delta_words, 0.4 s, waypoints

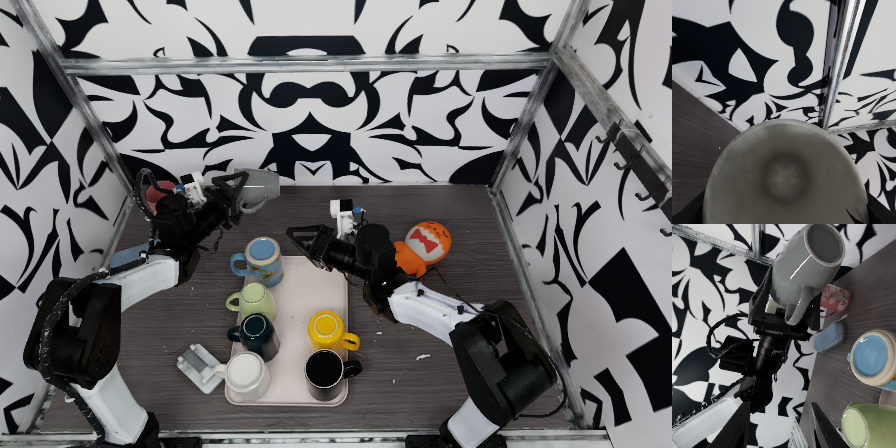R -83 642 476, -89 3 45, 17 95 27, 44. L -212 648 622, 58 1 82, 17 -98 -11, 80. Camera 897, 0 78 62, 100 0 0

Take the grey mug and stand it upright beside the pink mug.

R right 30 down 39 near 34 tipaway 7 ccw 8 tipright 17 open 1 L left 37 down 19 away 34 tipnear 3 tipleft 22 close 17
